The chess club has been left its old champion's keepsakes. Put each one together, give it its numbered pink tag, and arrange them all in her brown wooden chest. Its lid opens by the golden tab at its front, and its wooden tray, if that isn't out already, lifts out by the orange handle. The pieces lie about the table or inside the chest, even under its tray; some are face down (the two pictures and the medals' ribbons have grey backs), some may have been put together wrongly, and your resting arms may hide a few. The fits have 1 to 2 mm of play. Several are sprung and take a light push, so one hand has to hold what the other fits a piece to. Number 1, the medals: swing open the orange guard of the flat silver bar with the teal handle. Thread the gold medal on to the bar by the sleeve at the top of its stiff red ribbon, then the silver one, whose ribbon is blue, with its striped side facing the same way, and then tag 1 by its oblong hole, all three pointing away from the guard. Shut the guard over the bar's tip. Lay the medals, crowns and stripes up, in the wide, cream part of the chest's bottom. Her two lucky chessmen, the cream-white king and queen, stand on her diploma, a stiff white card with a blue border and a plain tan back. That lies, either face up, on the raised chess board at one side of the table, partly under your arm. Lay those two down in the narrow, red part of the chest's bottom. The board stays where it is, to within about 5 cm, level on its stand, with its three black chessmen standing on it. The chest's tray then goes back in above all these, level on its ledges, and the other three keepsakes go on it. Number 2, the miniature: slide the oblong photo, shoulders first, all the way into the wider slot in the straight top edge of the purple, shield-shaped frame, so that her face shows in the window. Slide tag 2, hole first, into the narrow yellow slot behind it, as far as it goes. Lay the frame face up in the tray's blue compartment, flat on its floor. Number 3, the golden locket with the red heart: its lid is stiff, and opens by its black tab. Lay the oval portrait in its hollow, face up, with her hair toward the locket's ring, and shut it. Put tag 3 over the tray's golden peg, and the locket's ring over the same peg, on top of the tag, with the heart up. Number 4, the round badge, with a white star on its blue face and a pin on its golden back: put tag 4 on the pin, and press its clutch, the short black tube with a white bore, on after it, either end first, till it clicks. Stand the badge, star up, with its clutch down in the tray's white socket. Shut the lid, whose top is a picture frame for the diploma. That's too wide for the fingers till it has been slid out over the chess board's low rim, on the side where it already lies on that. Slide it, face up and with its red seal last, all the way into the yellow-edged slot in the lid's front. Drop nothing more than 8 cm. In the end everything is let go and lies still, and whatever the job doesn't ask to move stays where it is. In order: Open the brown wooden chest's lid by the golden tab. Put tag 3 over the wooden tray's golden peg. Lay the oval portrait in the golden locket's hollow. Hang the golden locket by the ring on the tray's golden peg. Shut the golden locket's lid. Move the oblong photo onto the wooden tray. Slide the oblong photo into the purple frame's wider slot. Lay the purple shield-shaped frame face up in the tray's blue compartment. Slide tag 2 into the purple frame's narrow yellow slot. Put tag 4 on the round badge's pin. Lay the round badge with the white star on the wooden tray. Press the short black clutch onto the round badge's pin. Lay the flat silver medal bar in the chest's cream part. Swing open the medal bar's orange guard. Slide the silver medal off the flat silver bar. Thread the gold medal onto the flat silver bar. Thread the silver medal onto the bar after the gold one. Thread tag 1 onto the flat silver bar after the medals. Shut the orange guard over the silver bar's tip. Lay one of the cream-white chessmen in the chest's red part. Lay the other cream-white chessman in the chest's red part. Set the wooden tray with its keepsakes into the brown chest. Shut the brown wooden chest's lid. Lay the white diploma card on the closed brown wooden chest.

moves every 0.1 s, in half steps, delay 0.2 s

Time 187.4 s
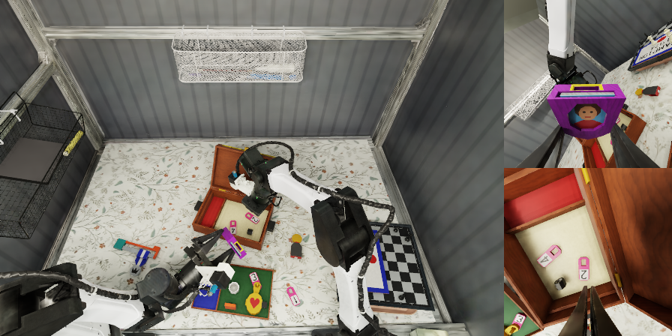C551 R500706376482597516562498578007 L484672333571489569549579462061

R514522473488498495500
R512518474489498497500
R508510482492498498500
R505504488495500499500
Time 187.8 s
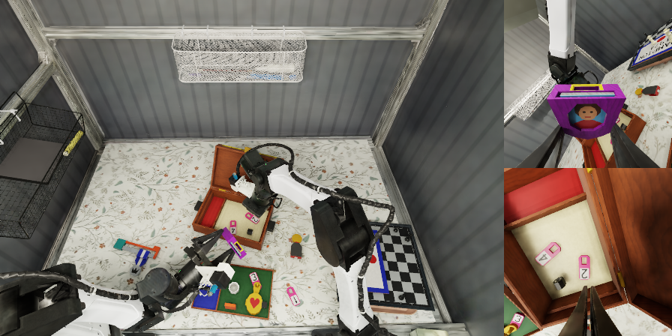C551 R502709375484598514562499578007 L484672333571489569549579462061

R503500494
R501500495
hold
hold
